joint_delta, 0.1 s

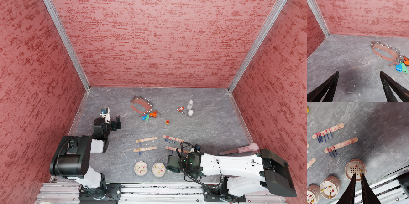R joints 75 79 45 -55 23 107, 120 -122 74, 39 -10 -91, -51 -85 -12, 12. L joints 2 90 21 47 3 -4, 388 308 98, 93 -2 -37, 0 -100 7, 92. Camera -124 56 882, 63 -1 -77, 1 -100 1

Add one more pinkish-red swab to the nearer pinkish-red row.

R500512496524528511501 L500500500500500500501
